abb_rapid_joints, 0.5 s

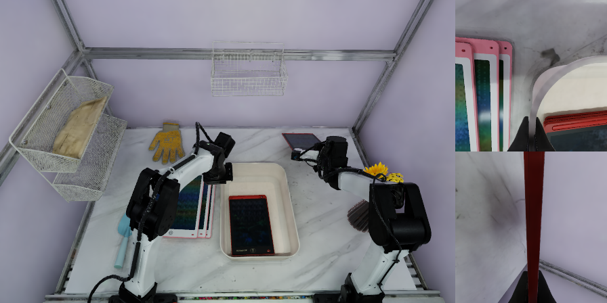R joints 2 104 60 15 5 -89, 512 -298 132, 87 -6 -49, 49 -1 87, 5. L joints -29 121 97 -51 0 -30, 410 76 69, 23 -13 -97, 1 -99 13, 4. Camera -126 65 895, 63 -1 -77, -1 -100 1
T_ROB_R: MoveAbsJ [1.9,104.2,60.0,15.0,5.2,-88.6], vmax, fine, tool0;
T_ROB_R: g_MoveTo 4.8;
T_ROB_L: MoveAbsJ [-29.2,121.3,96.9,-50.7,-0.5,-30.4], vmax, fine, tool0;
T_ROB_L: g_MoveTo 4.2;

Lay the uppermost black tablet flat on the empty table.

T_ROB_R: MoveAbsJ [-1.0,114.2,61.2,24.3,-2.1,-90.8], vmax, fine, tool0;
T_ROB_R: g_MoveTo 23.3;
T_ROB_L: g_MoveTo 0.0;
